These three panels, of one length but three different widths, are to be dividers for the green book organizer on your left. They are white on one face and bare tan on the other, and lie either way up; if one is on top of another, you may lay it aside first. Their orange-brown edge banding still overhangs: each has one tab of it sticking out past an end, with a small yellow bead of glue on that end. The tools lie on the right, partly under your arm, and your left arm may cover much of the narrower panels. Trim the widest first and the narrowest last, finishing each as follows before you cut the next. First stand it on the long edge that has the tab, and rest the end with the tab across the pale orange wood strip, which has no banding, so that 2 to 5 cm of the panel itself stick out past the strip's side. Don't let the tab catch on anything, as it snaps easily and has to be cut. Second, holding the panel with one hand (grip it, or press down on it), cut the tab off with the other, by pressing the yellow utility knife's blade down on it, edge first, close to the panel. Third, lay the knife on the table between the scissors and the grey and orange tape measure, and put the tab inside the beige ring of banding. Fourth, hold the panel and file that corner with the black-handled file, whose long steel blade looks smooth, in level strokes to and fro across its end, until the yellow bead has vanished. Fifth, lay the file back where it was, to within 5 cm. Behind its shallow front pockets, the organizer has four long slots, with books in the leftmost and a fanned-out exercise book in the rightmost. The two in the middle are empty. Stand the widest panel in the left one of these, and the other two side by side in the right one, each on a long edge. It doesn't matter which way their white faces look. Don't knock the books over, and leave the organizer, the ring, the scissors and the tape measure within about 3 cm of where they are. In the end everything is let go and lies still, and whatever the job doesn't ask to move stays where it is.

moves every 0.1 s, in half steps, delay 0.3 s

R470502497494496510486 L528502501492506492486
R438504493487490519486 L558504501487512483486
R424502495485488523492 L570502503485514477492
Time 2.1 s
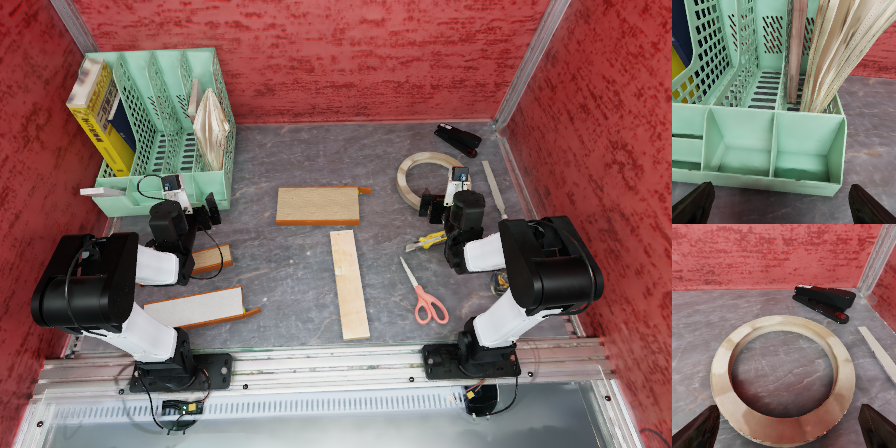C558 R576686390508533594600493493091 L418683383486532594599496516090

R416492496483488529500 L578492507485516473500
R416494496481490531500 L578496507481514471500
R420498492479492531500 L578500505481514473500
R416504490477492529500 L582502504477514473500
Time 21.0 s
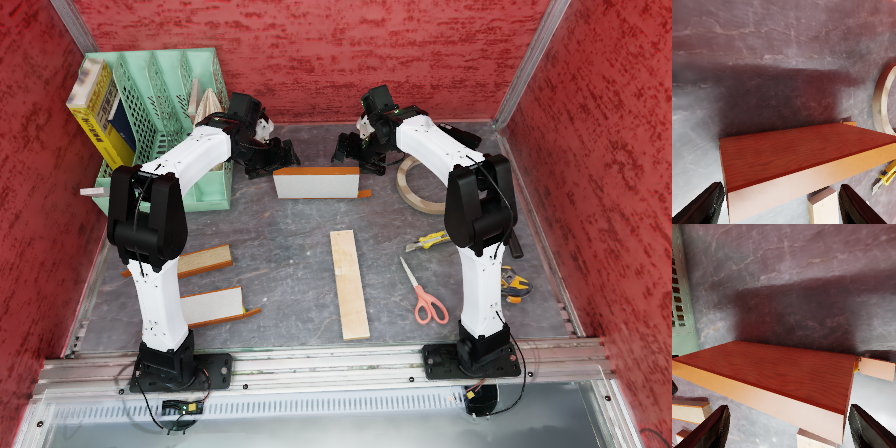C558 R514678404456585528589545502077 L474679405545582536588452500077

R496508500500500500500 L515508481
R498510500 L511512484498500500500
R500512502 L509514486
R500512502 L509514486
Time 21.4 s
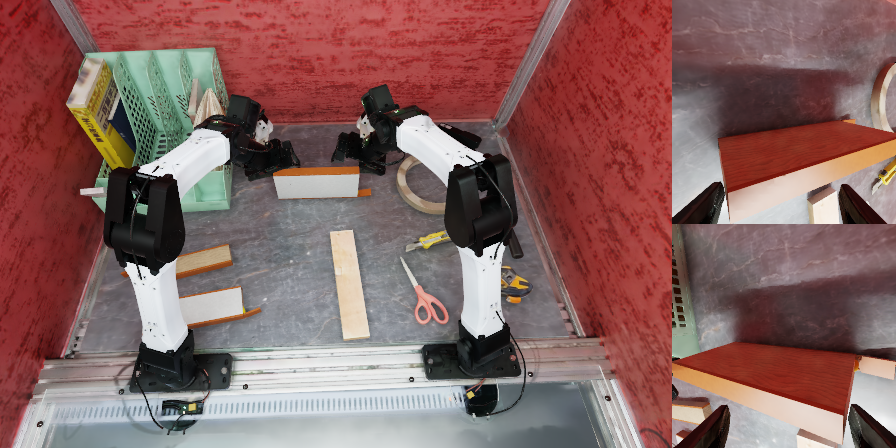C558 R514678405456585529589545502077 L474679404546581537587451499077

R500514502 L511514486
R498514500 L511514486
R500514498 L509514486
R500514498 L511514486
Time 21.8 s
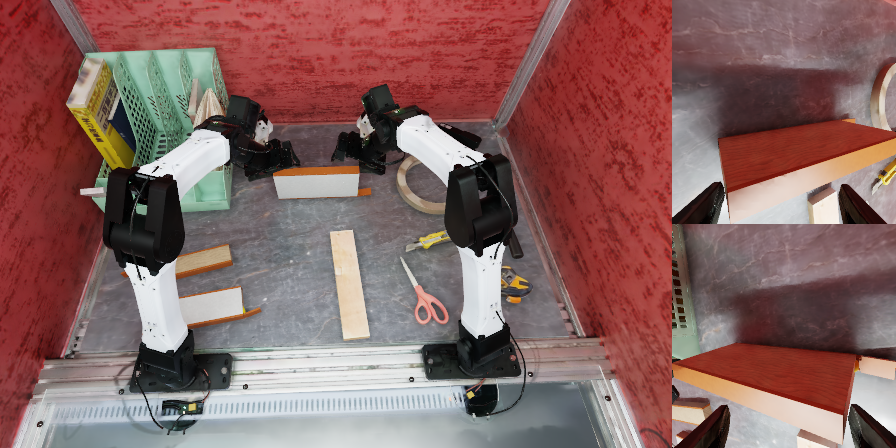C558 R514678405456585529589546502077 L474679404546581537587451499077

R500514498 L511514486
R500514498 L509514486
R500514498 L509514486
R500514498 L511514486
R500514498 L511514486
R500514496 L509514486
R500514496 L509514486
R500514498 L511514486
R500518500 L509516488
R500524502 L508520490
R500524504 L508520492
R498526504 L510522496
R500524502 L506522498
R502522500 L504522500
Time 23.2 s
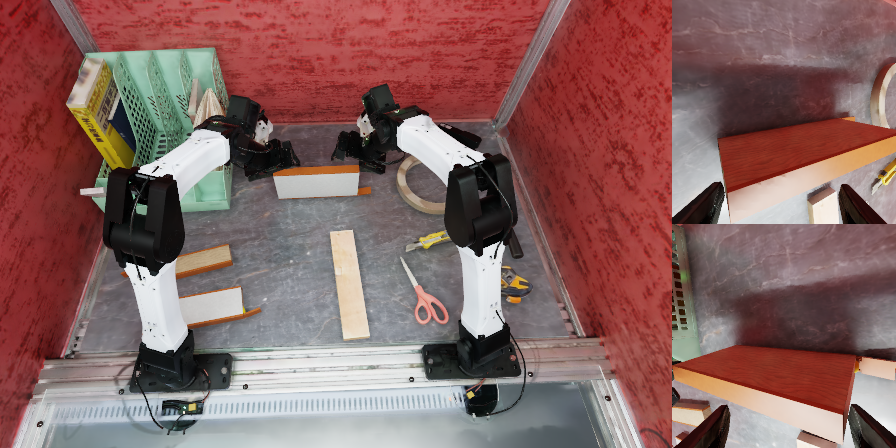C558 R514678406455584530589546503077 L474679404546581537587451499077

R508522498494500498500 L496522500
R516522497494500498500 L490522500
R528522495494500498500 L478522499
R540522494494500496500 L464522498
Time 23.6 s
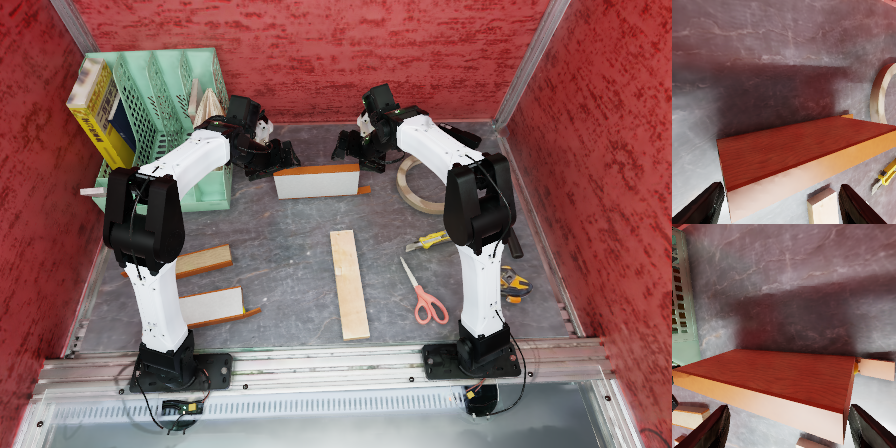C558 R514679407455584531589546503077 L474679404546581538587451499077

R554518492492502494500 L458516498
R567516487490502492500 L450510498498498506500
R579488481489506487500 L452478496498496510500
R587460478489510483500 L450448496499496514500
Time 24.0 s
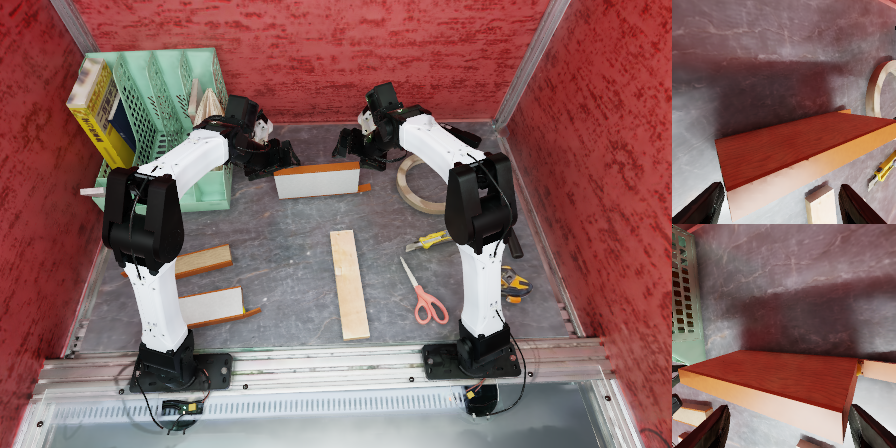C558 R515678408451582531587549506077 L474679404549579536586448497077

R600466464483524477474 L450446500503506520478
R612480455479536469474 L448460500509516524478
R627522443470550461486 L442500491509524532488
R639564438460562456500 L435536485504528540500
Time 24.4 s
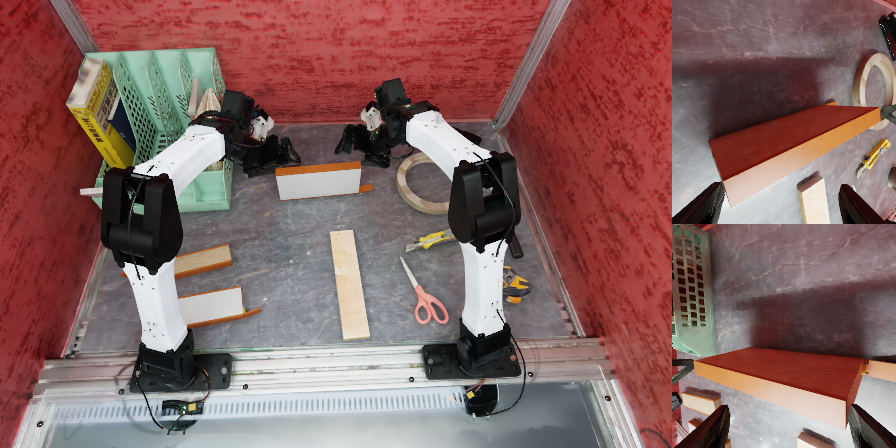C558 R516673409446579529584554510070 L476673404555576534583444491071

R630584448460556456500 L432550489498516538500
R618580461464546458500 L430556495492502536500
R622570461468548457500 L430562495492506536500
R634572450464556452500 L432562499498516538500
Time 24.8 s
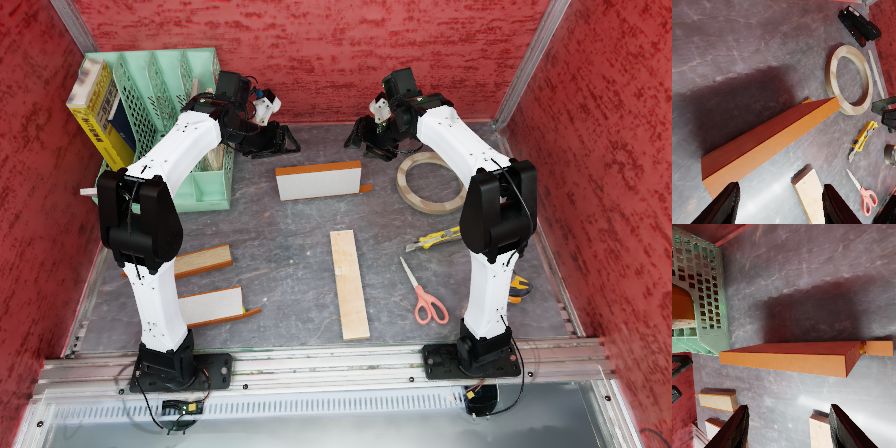C558 R520666404449580532584554500051 L479662405560573533580448469054

R630568452466552454500 L432558501496512536500
R637566444466556452500 L432558499500516538500
R643566440466562450500 L432560497500522538500
R637562444470554453500 L432558497498514536500
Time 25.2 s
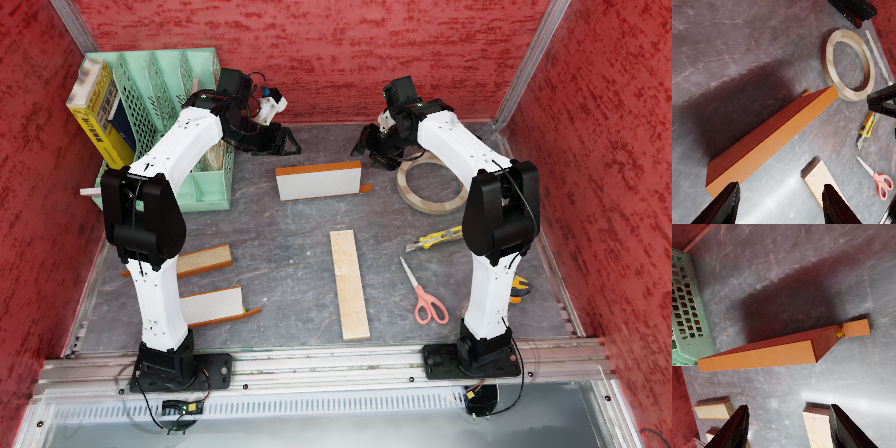C558 R524670401456584531585550485051 L480663404561574529577453456054

R641562440470558451500 L434560497500518536500
R628552450474548455500 L432560493495508534500
R637558442470554453500 L432556497499516534500
R626550449474546455500 L432556497495508532500
